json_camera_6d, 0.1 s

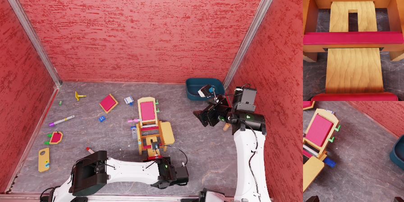R 210 28 716, -43 -16 89, 77 -58 27, 72. L 18 282 828, -12 -8 99, 99 -10 11, 71. Camera 872, 2 -63 -78
{"right": {"position": [0.210, 0.028, 0.716], "rotation": [-0.472, -0.797, -0.376, 0.767, -0.582, 0.270], "gripper": 0.072}, "left": {"position": [0.018, 0.282, 0.828], "rotation": [-0.091, -0.992, -0.092, 0.989, -0.100, 0.108], "gripper": 0.071}}

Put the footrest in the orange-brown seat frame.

{"right": {"position": [0.210, 0.027, 0.716], "rotation": [-0.473, -0.797, -0.376, 0.767, -0.582, 0.269], "gripper": 0.073}, "left": {"position": [0.017, 0.279, 0.832], "rotation": [-0.089, -0.992, -0.093, 0.989, -0.099, 0.109], "gripper": 0.060}}
